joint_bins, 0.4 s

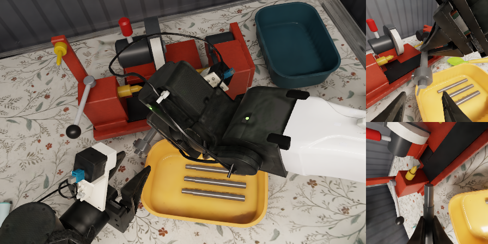R joints 48 91 70 -25 16 92, 320 -3 181, 63 33 -70, -49 -52 -69, 12. L joints -42 58 18 24 1 0, 250 71 168, 70 -66 -27, -69 -72 0, 51. Camera 61 -12 625, 48 -4 -88, -22 -97 -8

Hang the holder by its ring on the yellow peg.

128 129 128 128 128 128 0 129 147 133 143 129 128 139
